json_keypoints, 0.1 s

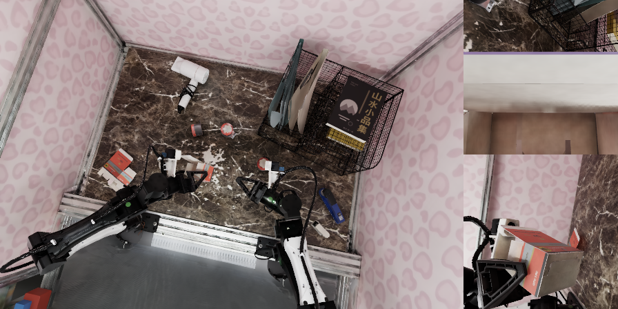R 225 -87 219, 34 94 -9, 16 -15 -97, 25. L 218 63 194, 54 -66 -52, 2 -61 79, 81. Camera 159 -73 1068, 17 4 -98, 20 -98 0
{"right": {"points": [184.6, -199.9, 230.4, 221.3, -83.9, 241.1, 228.5, -90.9, 197.3]}, "left": {"points": [153.5, 141.6, 256.4, 219.6, 31.7, 233.7, 217.1, 93.4, 153.5]}}

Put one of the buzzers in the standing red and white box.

{"right": {"points": [199.3, -210.1, 229.5, 219.8, -90.3, 218.6, 228.7, -104.2, 176.5]}, "left": {"points": [150.6, 106.0, 251.2, 227.6, 15.2, 203.9, 220.3, 83.6, 146.0]}}
